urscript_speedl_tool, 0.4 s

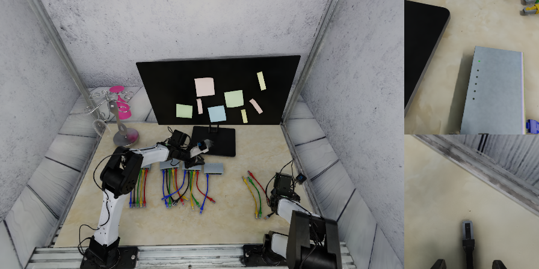R 392 834 388, 59 67 45, 61 0 -79, 34. L -6 821 556, 77 63 11, 15 -2 -99, 14. Camera 877, 0 74 67, 100 1 0

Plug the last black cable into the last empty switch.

speedl(in_tool([-0.001, 0.001, 0.000, 0.00, 0.00, 0.00]), a=5) # right
rq_move(152) # right
speedl(in_tool([0.000, 0.000, 0.000, 0.00, 0.00, 0.00]), a=5) # left
rq_move(214) # left
